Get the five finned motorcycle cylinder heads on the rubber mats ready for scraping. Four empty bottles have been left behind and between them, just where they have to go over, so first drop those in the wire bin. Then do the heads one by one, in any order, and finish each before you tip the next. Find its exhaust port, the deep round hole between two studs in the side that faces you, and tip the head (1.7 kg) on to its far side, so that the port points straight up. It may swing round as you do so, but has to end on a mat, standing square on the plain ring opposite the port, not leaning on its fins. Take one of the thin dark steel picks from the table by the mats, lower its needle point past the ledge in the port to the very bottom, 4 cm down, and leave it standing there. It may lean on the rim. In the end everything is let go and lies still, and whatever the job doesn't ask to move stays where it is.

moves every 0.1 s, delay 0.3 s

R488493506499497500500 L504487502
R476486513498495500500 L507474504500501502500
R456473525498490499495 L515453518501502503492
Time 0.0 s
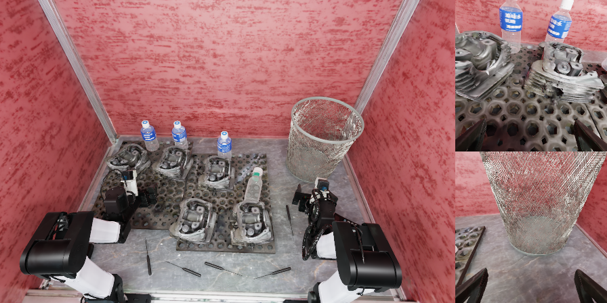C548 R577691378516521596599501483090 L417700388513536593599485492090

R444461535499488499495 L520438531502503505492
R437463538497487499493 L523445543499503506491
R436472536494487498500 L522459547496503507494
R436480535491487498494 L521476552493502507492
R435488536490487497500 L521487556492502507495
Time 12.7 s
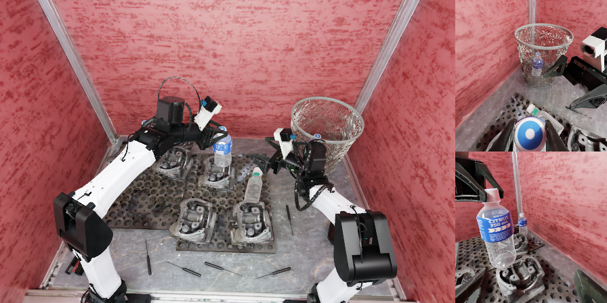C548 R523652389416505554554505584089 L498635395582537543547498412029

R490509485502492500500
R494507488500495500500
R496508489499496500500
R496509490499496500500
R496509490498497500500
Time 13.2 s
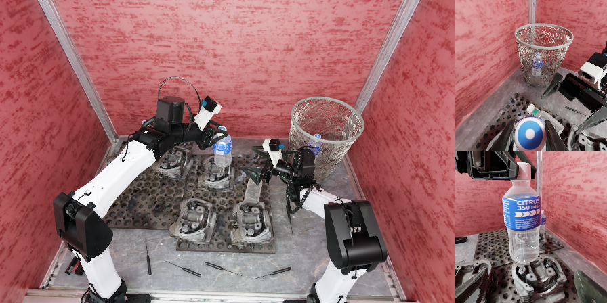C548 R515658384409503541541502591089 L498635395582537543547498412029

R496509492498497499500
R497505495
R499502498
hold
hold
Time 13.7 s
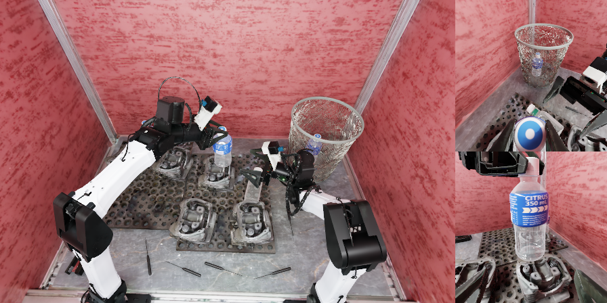C548 R514660382407503538538502593089 L498635395582537543547498412029

hold
R488502505
R475502510
R460501516
R453497524503502500500
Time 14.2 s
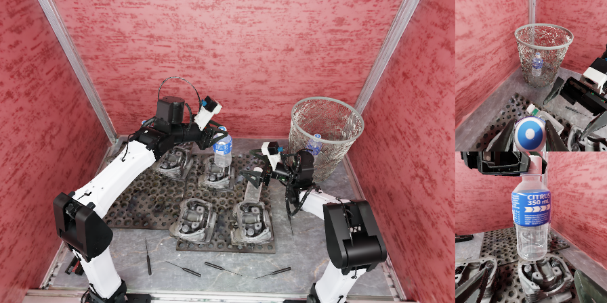C548 R514660382407503537537503593089 L498635395582537543547498412029

R460494526504504500500
R468493525503505500500
R479493521502506500500
R484493519502506501500
R491494514502505501500
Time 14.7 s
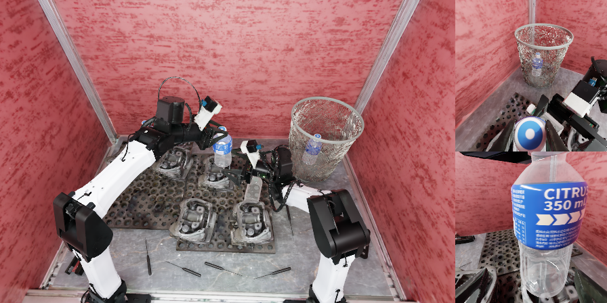C548 R497663385405504532532503595089 L498635395582537543547498412029

R496494511502504501500
R500493509502503501500
R500492508503503501500
R500492508503502501460
R500492508503502501460
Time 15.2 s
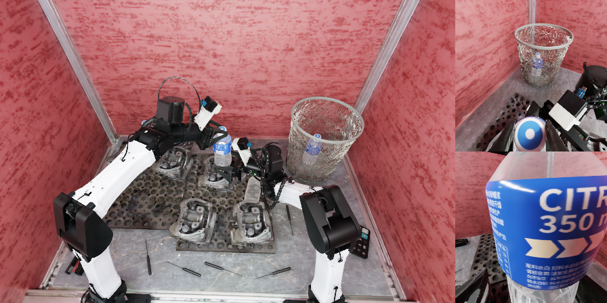C548 R492663389406505535535504594089 L498635395582537543547498412029

R500493506502501501471
R499492502502500501484
R499492501502500501485
R500493501502500501485
R500493500
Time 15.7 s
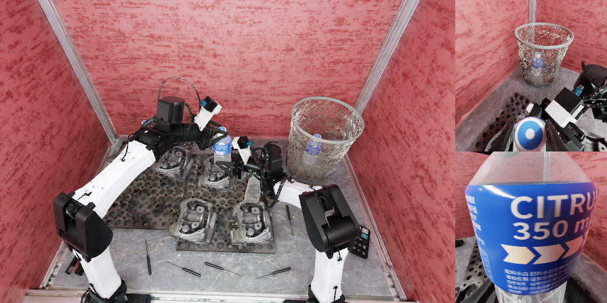C548 R492663391407505537537503593058 L498635395582537543547497412029

R500494500
R500494500
R500495500
R500495500
R500496499 L500502499
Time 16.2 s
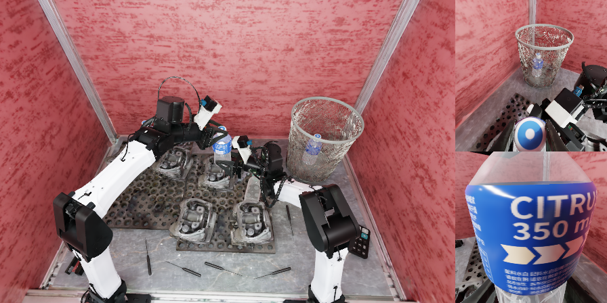C548 R492662391407505537537502593058 L498635395582536543547498412029

R500496499 L500502499
R500496499 L500502499
R500496499 L500502499
R500496499 L500502499
R500496499 L500502499
R500497499 L500502499
R500496499 L500502500
R500496499 L500502500
R500497499 L500503500
R500497499 L500502500
R500497499 L500502500499500500538
R500497499 L500503500499500500538
L500502500499500500524
R500506499497500498490 L501497501
R500509499496500498490 L501494501
R500509499496500498490 L501494502
R501508499496500498490 L501494502
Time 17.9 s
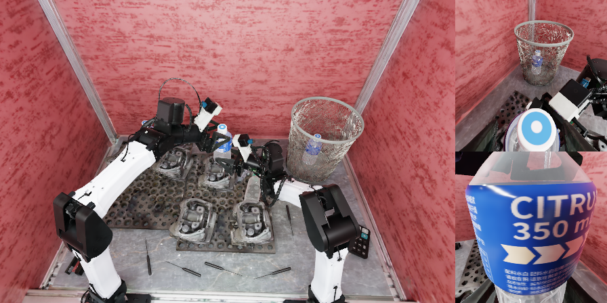C548 R492659391407501537537499593058 L497637395582538542547497412065

R501507499497500498490 L501494501
R514505495 L489489495
R526503491499501499490 L477485488
R540496493498510499490 L458485487501496499500
R549488500498519499490 L440486487501492500500
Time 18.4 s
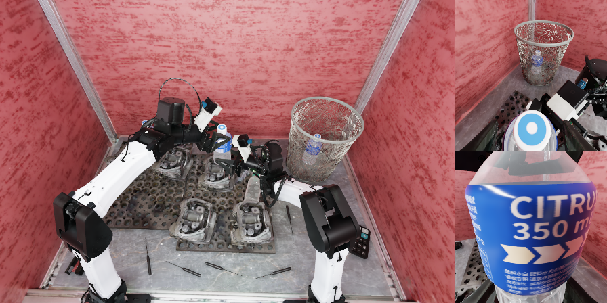C548 R492660391407503537537501593058 L497637395582538542547497412065

R549480509497528498490 L432500503500485501500
R547477517496534497490 L433515519499480501500
R547481523493539497490 L435530532497477502500
R550489527490543496490 L435536540497473502500
R551493529489545496490 L433531543499471501500
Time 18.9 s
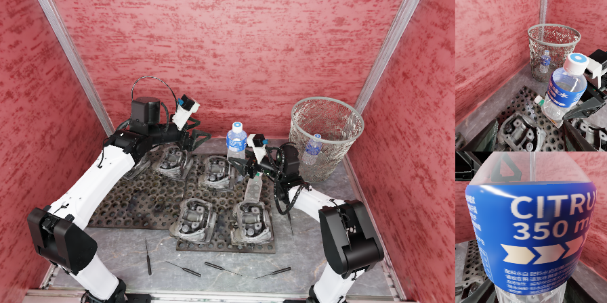C548 R506650388416503555555501584058 L477633395577537552557498418065

R553491530489545496490 L432528545500470501500
R552483528491545496490 L430528547501469501500
R553478526492545496490 L429531549500469501500
R555477523492545497490 L428536548498469501500
R556479521492545497490 L427536547498468501500
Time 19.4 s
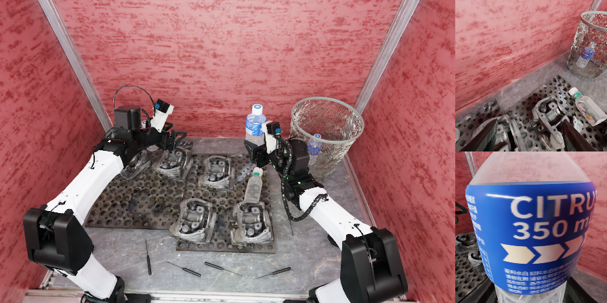C548 R522640395453511588588503547058 L452646410555541573581497441065

R560485522492542498490 L427535545499468501500
R562492525492538498490 L426531544500468501500
R568508533491528498490 L431524541501470502500
R575518538491520498490 L435516538502472502500
R579521541493512498490 L448507530503477502500
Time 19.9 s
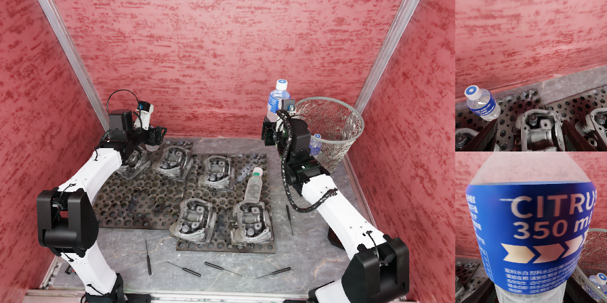C548 R539623402499514599600502501058 L427663427525547585596497473065

R573518542495505499490 L457504524503480501500
R563520542497499499490 L470500514503486501500
R557524542498496499490 L479499509503490500500
R547532538499495499490 L484498504502493500500
R539535536501494499490 L487497504502495500500
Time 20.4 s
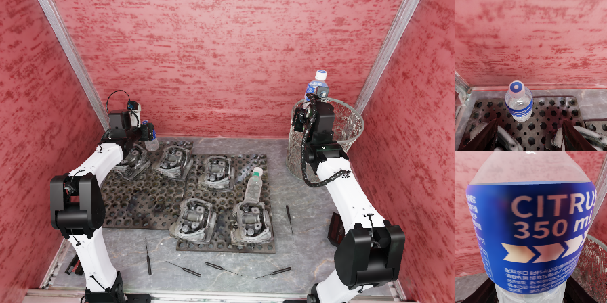C548 R569626413521521596598501479058 L412669437504548588600499496065

R527529529502494499490 L488498504502495500500
R521523525503495499490 L488498504502496500500
R512515518503496499490 L489499503501496500500
R507511514503497499490 L493500502
R503509511502498498533 L498500501
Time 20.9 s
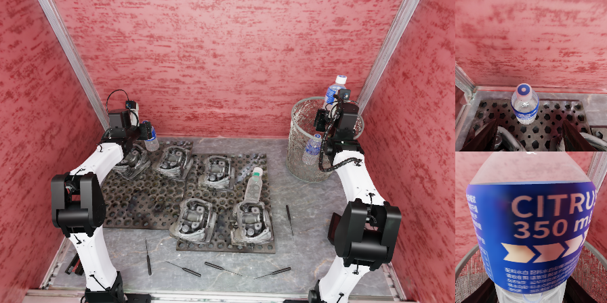C548 R589637422519525595598501480058 L410669438500547588600499500065

R504509510502499498533
R504512510501500499523
R505513509
R505515508
R504513505
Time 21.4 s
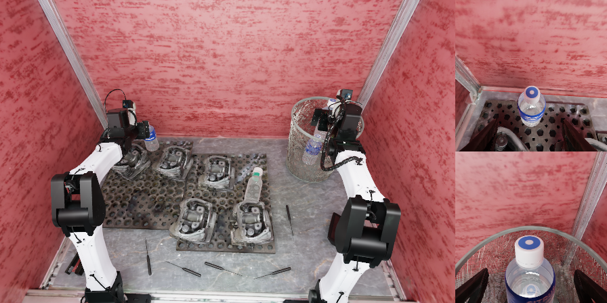C548 R590637424517521596598502483089 L407669439497546589600499504065

R503508502
R501503500
hold
hold
hold
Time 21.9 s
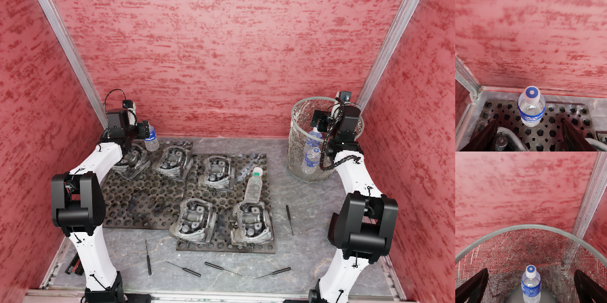C548 R591640426517522596598501483089 L407669439497546589600499504065

hold
hold
hold
hold
hold
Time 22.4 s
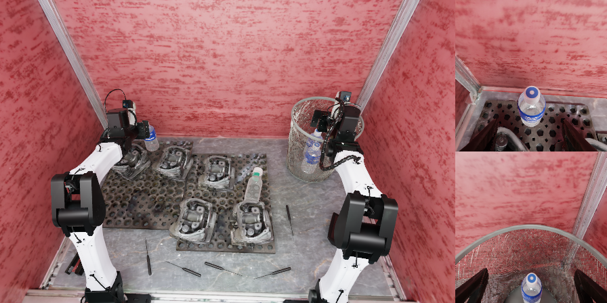C548 R591640426517522596598501483089 L407669439497546589600499504065

R493497486496500500500 L500509509
R486493473492500501500 L500519518
R470491451484501503500 L499529531
R457481433480501504500 L499535537
R444486425476502505500 L498526534
R443502425471504506500 L499515528
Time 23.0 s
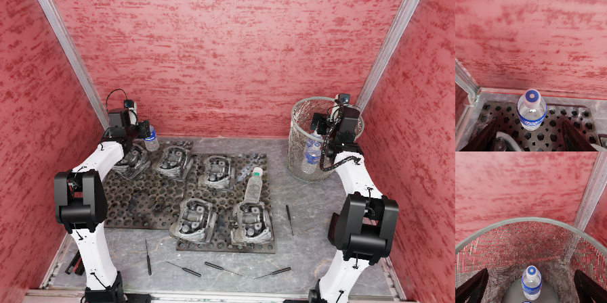C548 R589644422517530594598501482089 L407673444497547588600499504065

R445525433466506506496 L500502520503501500500
R448542438463507506500 L500497516503501500500
R450553442462508505495 L501498508
R451557447462509505500 L500502503
R453563457464510504500 L501504500
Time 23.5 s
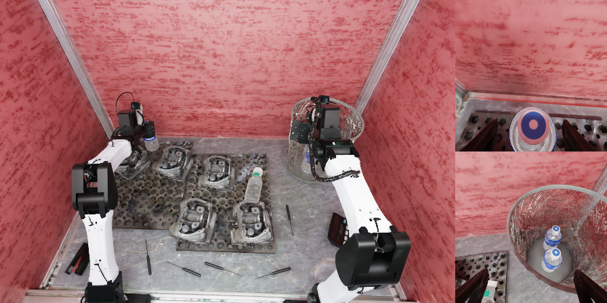C548 R564640401511554583599502486087 L406682455497547588600499504065

R454567463465510503500 L501504500
R458569472468509503500 L501504500499500500460
R459566481471509503500 L501504500499500500460
R464559490476508503500 L501503500499500500468
R467552495480506503500 L500502500500500500485
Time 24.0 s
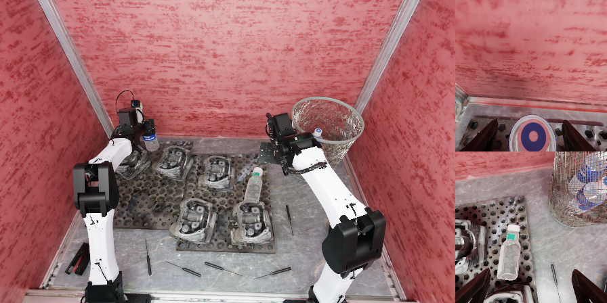C548 R538667387508587548598501481084 L406681457497545589600499504046

R475538496486505503500 L500503499499500500486
R480526496489504503500 L501502499499500500486
R488511495494503502500 L501502499
R493501495496502501500 L500502499
R496496494 L501502499
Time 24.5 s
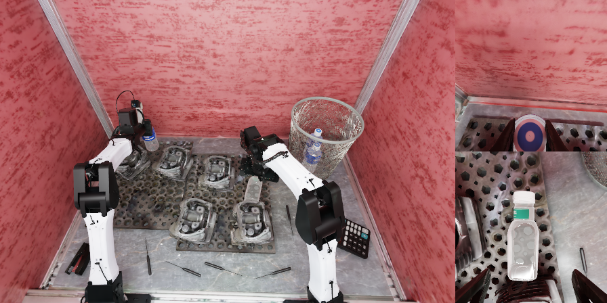C548 R526690388507597524597499476084 L406681457497545589600499504029

R497495494 L500502499
R498496494 L501502499
R499499493497501499500 L501502499
R499499493 L500502499
R500500495 L501502499
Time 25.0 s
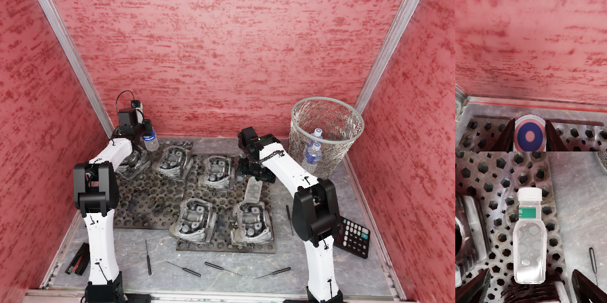C548 R525690388505597524597501474084 L406681457497545589600499504029

R500500497 L501502499
L501502499
L501502500
L501502500
L501502500
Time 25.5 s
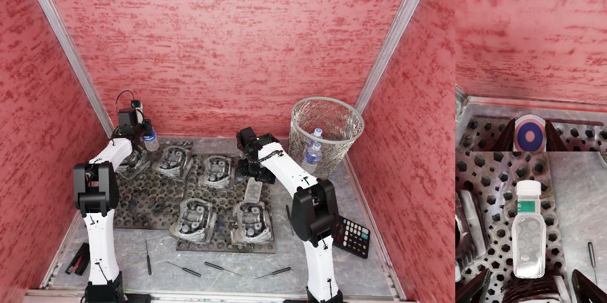C548 R524690387506598521596500474084 L406681457497546589600499504029

R500512507
R500525513
R500539517
R502548517
R503545514
R505537514
R505526513503499501500
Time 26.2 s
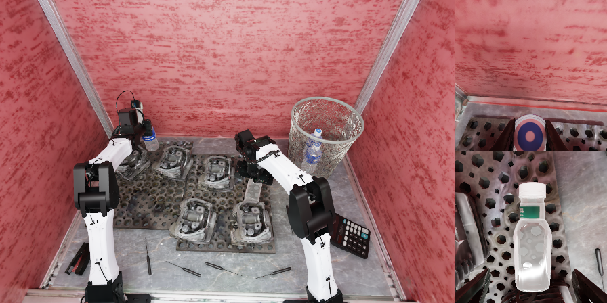C548 R523697389506598520596499473084 L406682457497546589600499504029

R504520511503498501500
R504513508
R504510505
R505507503
R506507501
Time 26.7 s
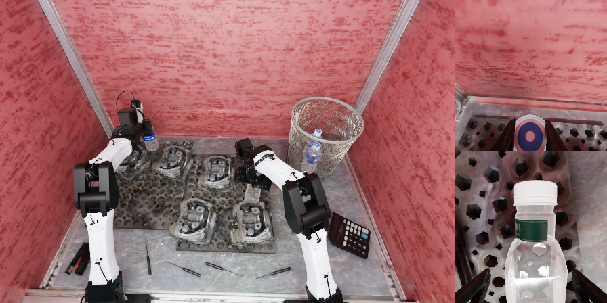C548 R524708392506598521596500473084 L406682457497546589600499504029

R506507500499499499460
R506507499499500499460
R505506499499500499475
R504505499499500499487
R504505499499500499488
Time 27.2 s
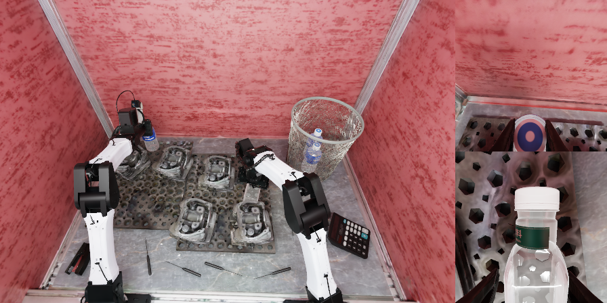C548 R524709393505597522597501474059 L406682457497546589600499504029

R504504499499500499488
R504504499
R504504499
R504504499
R504504499
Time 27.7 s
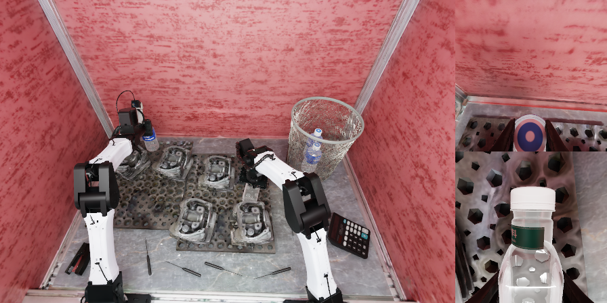C548 R524709394505597522597501475053 L406682457497546589600499504029

R504504499
R504504499
R504504499
R504504498
R504504499
R504504499
R504504499
R504504499
R504504499
R504489498 L500486499
R504474499 L500472499
R504447499500500499490 L500446499
R502422501 L501422499502501500490
R503408510513497499490 L514409491505505501490
R508407513521494498490 L527413479504510500490
R517411510526494495490 L543431466501515500490
